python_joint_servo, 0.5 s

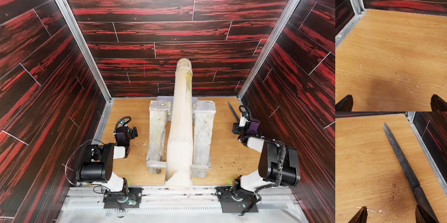R joints -18 87 35 17 -2 -6, 386 -418 97, 79 -21 -58, -21 -98 7, 54. L joints 0 89 23 39 -12 -5, 379 338 80, 86 21 -46, 23 -97 -1, 90. Camera -118 58 878, 63 0 -78, -1 -100 -1
right.servo_j([-0.320, 1.523, 0.618, 0.300, -0.038, -0.106])
right.gripper.move(0.054)
left.servo_j([0.000, 1.554, 0.393, 0.688, -0.213, -0.090])
left.gripper.move(0.090)

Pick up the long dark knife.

right.servo_j([-0.628, 1.690, 1.071, -0.558, -0.227, -0.661])
